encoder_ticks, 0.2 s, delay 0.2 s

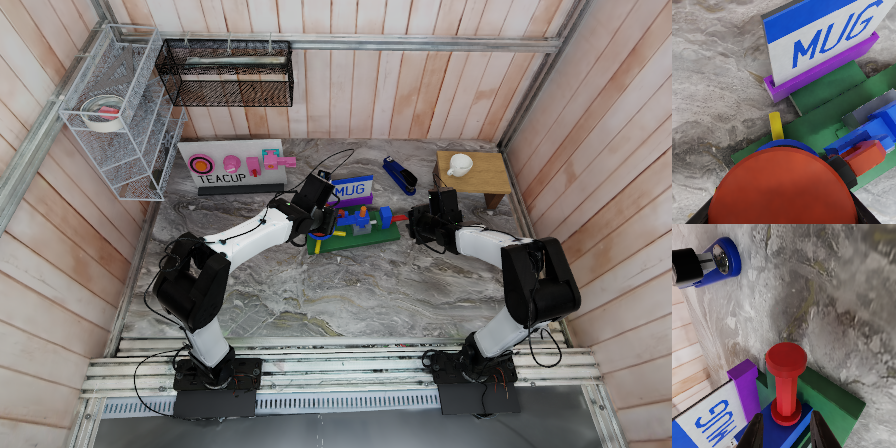R joints 12 92 45 2 -9 92, 391 -190 71, 63 30 -71, -71 -13 -69, 30. L joints -37 98 69 -24 -10 -14, 375 63 123, 58 -20 -79, -34 -94 -1, 66. Camera -180 50 950, 54 -3 -84, -3 -100 2
2189,3097,2560,2069,1947,3090,30,1630,3164,2836,1773,1931,1893,66

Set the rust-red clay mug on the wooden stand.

2189,3096,2560,2069,1947,3090,31,1629,3139,2907,1670,1930,1892,60
